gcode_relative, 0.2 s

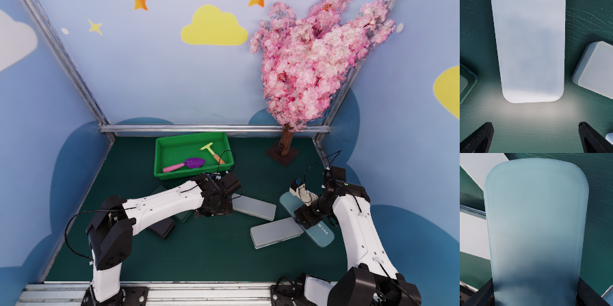R 232 -338 126, 19 13 -97, 53 -85 -1, 75. L 275 -10 80, 25 0 -97, 9 -100 2, 91. Camera -58 -57 808, 65 -2 -76, -1 -100 1

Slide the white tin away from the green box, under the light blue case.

T1 G91 G1 X0.8 Y-0.3 Z-0.2 A-0.1 B0.2 C0.2 S57.3
T2 G91 G1 X0.0 Y0.0 Z0.0 A0.2 B-0.1 C-0.2 S91.4
